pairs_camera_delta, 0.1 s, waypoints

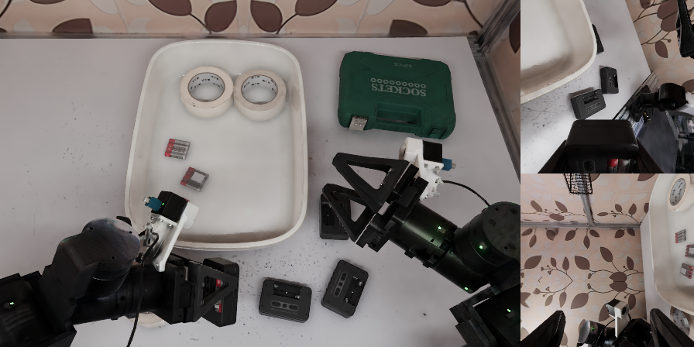R 97 7 524, -80 -54 26, -3 47 88, 77. L -61 141 570, 77 5 64, 63 4 -77, 55. Camera 729, 4 -47 -88

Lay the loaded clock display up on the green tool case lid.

R: position x=-26 y=+26 z=-5 rotation rx=+1.1 ry=-3.0 rz=-3.6 grip=-1 | L: position x=+3 y=-47 z=-50 rotation rx=-9.7 ry=+17.3 rz=-21.3 grip=-25
